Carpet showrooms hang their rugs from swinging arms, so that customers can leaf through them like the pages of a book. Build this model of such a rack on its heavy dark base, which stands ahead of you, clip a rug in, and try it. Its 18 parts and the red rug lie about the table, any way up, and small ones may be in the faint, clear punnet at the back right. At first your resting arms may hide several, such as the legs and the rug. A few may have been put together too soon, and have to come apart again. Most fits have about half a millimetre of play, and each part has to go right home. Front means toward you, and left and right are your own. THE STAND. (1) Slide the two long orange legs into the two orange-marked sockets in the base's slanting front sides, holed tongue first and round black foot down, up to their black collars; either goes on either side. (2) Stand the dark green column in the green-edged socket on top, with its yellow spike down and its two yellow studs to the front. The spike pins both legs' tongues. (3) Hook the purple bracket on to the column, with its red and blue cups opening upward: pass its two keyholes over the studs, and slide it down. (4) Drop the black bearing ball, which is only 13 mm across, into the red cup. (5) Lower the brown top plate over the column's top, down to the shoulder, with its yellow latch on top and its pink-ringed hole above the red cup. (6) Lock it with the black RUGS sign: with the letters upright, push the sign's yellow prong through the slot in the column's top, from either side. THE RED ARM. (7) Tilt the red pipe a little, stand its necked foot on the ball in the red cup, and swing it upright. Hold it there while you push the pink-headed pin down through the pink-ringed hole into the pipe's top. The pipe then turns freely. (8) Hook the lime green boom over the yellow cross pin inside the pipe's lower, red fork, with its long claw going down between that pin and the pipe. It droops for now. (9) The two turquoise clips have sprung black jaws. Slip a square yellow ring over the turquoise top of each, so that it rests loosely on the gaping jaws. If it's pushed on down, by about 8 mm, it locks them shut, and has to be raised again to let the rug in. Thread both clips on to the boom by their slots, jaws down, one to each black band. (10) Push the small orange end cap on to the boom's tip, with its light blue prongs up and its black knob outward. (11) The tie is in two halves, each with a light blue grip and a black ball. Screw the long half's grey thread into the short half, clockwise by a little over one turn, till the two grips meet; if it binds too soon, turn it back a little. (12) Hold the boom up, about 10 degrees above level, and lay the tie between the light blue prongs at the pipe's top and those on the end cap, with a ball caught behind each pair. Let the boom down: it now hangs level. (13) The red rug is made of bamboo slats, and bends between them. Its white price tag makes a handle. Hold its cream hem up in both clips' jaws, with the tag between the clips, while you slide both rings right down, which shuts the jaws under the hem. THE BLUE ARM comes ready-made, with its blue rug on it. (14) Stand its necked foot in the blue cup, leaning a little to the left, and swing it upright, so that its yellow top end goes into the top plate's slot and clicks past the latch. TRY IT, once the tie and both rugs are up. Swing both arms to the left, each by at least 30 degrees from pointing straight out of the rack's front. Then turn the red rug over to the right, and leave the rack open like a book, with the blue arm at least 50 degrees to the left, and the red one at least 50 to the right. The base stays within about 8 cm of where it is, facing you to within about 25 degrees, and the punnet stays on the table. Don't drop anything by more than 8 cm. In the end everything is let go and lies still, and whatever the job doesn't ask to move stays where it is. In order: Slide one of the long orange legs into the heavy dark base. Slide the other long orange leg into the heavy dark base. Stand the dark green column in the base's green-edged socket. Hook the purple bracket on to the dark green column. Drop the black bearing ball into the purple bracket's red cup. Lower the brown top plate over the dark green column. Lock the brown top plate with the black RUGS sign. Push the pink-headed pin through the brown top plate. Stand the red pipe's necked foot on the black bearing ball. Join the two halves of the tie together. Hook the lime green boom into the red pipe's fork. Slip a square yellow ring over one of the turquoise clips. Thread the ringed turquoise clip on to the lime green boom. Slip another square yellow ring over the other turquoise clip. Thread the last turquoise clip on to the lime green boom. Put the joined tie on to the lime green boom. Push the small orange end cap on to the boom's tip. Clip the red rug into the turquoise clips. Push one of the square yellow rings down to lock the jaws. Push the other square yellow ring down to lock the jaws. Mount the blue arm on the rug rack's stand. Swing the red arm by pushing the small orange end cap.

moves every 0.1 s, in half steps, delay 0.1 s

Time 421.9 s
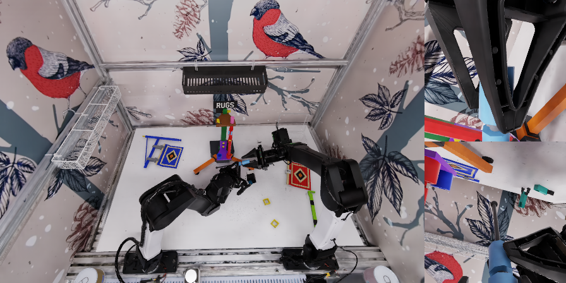C549 R531680373408539502511531406033 L527682372546512588538587469016

R505502502632446494500 L486510507498494505490
R505504502639442494500 L491506505
R507504503643440494500 L495502502
R507504503644438492500
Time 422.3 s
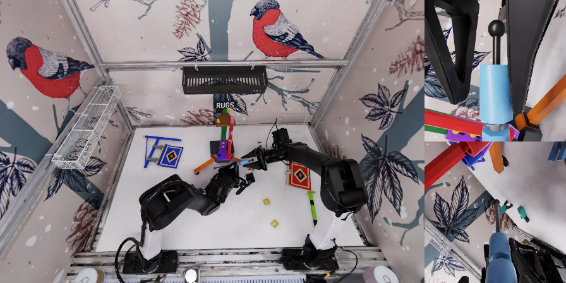C549 R531680373408539502532578446033 L525684373542515589536588469016

R506504505646438491500
R506504507646438491500
R507504510648440492500
R506502511647440494500
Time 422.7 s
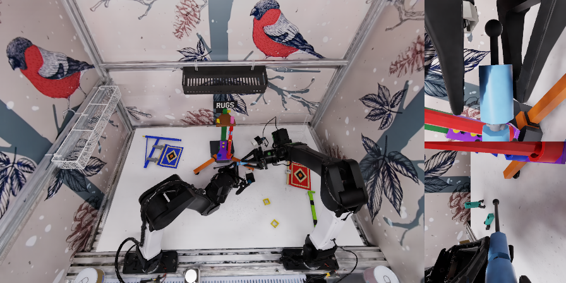C549 R531680373409541501540590518033 L525684373542515590536588469016

R506502511647440494500
R506502511647440494500
R506502511649440495500
R504500511649440495500
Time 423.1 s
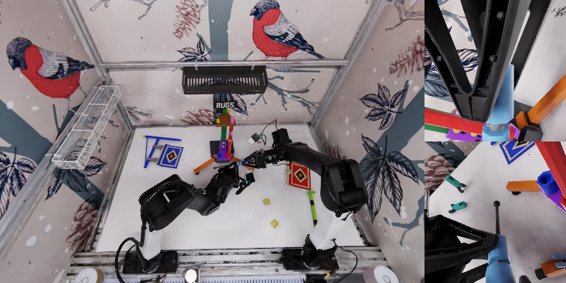C549 R531680373409542501526553581033 L525684373542515590536588469016

R504500511649438495500
R505502509649438495500
R506502507647440494500
R506502507607458496500
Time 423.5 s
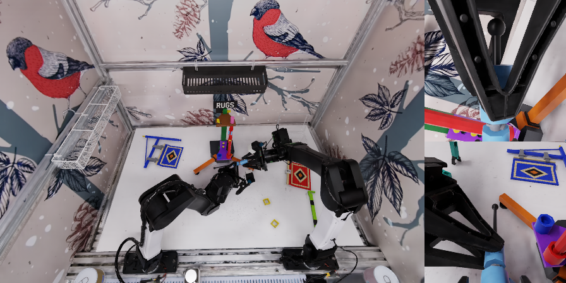C549 R531679373409541503497485599033 L525684373542515590536588469016

R504502506565474496500
R505502504532488497467
R505504504514496498467
R506504507507500499481
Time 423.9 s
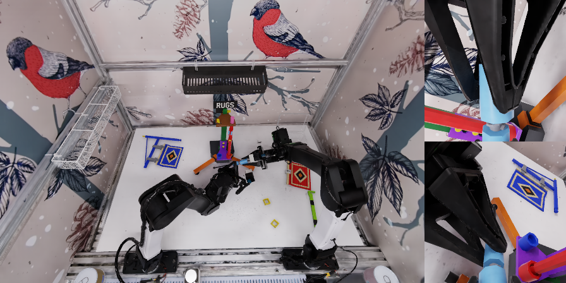C549 R531679372409541503482452586021 L524683373541514590536588469016

R506502507503502499481
R506504505501502498481
R503504503
R503502503
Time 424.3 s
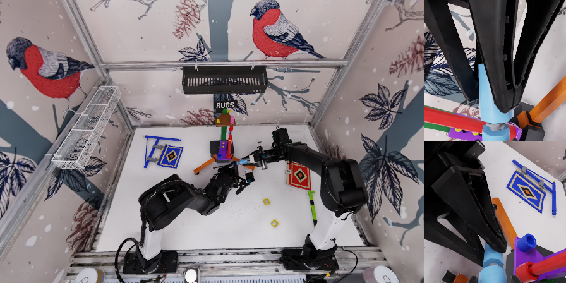C549 R531679372409541504481450585021 L524683373541514590536588469016

R503502503
R503502503
R503502503
R503502503
R503502503
R503502503
R503502503
R503502503
R503502503
R503502503
R503502503
R503502503
R501502503
R501500503
R501500503
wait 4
R499500502483510499490
R497502503466520498490
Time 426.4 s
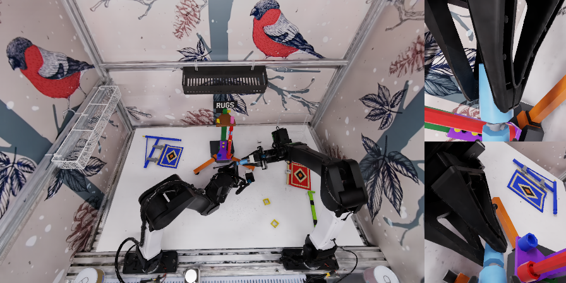C549 R531679372409541503481452586020 L524684373542514590536588469016

R495504502453528497490
R493504501445532495490
R494506499443534494490
R495508498439534494490
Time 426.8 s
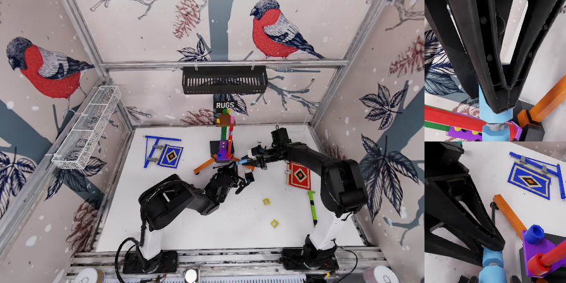C549 R530679373410543505492473596020 L524684374541515590536588469016

R495508496427536496490
R495508496416538497490
R497506497400544499490
R495506496385548501490
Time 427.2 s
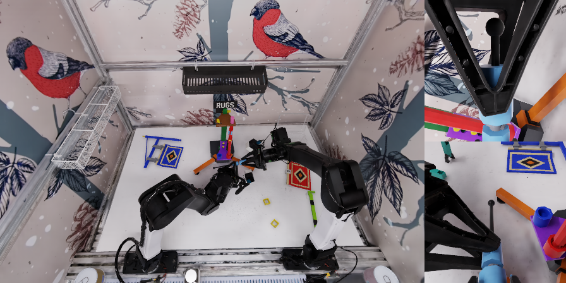C549 R530679374412546505510507599020 L524684373542515590536588469016

R495508496376550503490
R494510495371552503490
R494510495369552504490
R494510493368552506490
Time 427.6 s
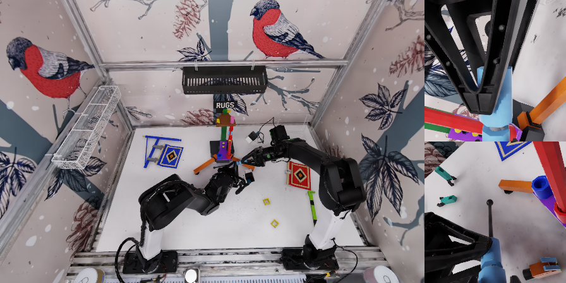C549 R530680375412548501533558575020 L524683373542514590537588469016

R493508490367552508490
R494506489367552508490
R492504488366552510490
R492502488366552510490
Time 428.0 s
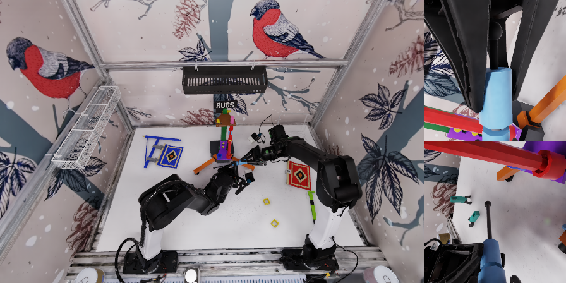C549 R531681375411546498545587518020 L524684373542514590536588469016

R492500488365552512490
R491498487365552512490
R490498489366552514490
R490500489366552514490
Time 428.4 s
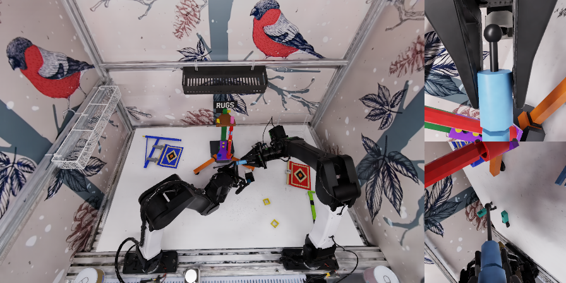C549 R531682375410543496539578452020 L524683374542514590537588469016

R491500491368552515490 L500504500
R491498491370552516490
R492496494407536513490
R492492494445520510490
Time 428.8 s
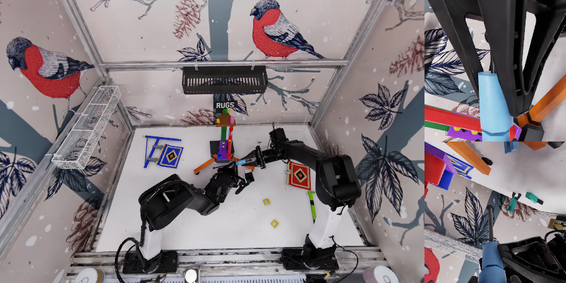C549 R531683374407538497516533407020 L524684374541515590536588469016

R494486495476508509490 L504494502
R494488495490502507490 L502496501
R494488495499500508490
R494488495501498507490 L503496499
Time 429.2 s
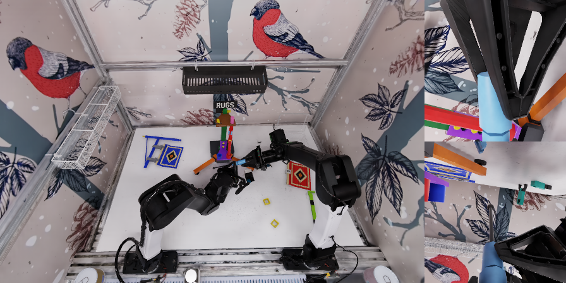C549 R530684373407536498508515402020 L524684374541515590536588469016

R495488496504498506490
R495488496505496504490 L503496499
R496490494505496504490 L504496500
R496490494505496504490 L504498500
